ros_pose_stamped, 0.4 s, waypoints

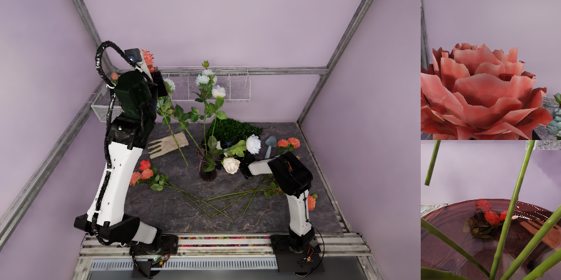R 347 73 168, -4 100 0, 100 4 -2, 67. L 404 252 586, 99 12 8, 12 -99 9, 45. Camera -120 59 880, 63 0 -78, -1 -100 0
right_pose: {position: {x: 0.3473, y: 0.0730, z: 0.1680}, orientation: {x: -0.494, y: -0.504, z: -0.483, w: 0.517}}
right_gripper: {position: 0.0666}
left_pose: {position: {x: 0.4041, y: 0.2525, z: 0.5863}, orientation: {x: -0.675, y: -0.073, z: -0.734, w: 0.013}}
left_gripper: {position: 0.0446}

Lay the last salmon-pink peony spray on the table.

right_pose: {position: {x: 0.3473, y: 0.0730, z: 0.1680}, orientation: {x: -0.495, y: -0.504, z: -0.483, w: 0.517}}
right_gripper: {position: 0.0630}
left_pose: {position: {x: 0.3670, y: 0.2963, z: 0.4798}, orientation: {x: -0.758, y: -0.159, z: -0.630, w: 0.059}}
left_gripper: {position: 0.0400}
